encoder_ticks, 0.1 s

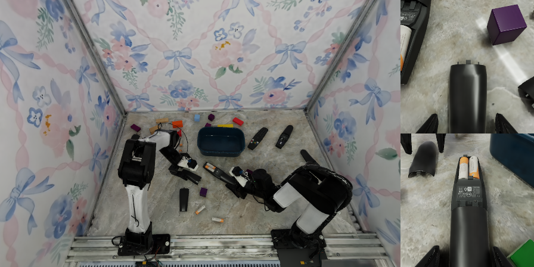R joints 37 99 13 55 -14 -9, 247 -72 15, 52 69 -50, 80 -60 -1, 48. L joints -13 122 81 -64 37 114, 295 132 23, -35 -54 -77, -84 54 0, 59. Camera -118 68 882, 61 0 -80, -3 -100 -2
2468,3171,2198,2674,1885,1951,48,1895,3435,2975,1317,2471,3340,59

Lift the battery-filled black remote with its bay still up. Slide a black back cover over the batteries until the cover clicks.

2468,3171,2198,2674,1885,1951,49,1895,3442,2975,1318,2465,3339,60
